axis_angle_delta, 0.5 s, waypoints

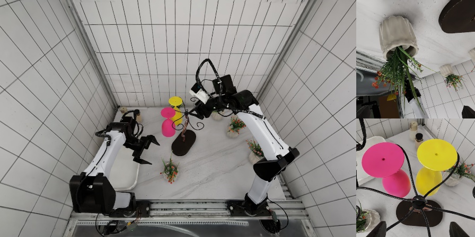R 365 -20 375, 39 66 -64, 86 -52 -1, 64. L 213 183 207, -4 -66 -75, 89 -36 27, 93. Camera -124 66 878, 65 -1 -76, -1 -100 1

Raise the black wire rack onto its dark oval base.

done
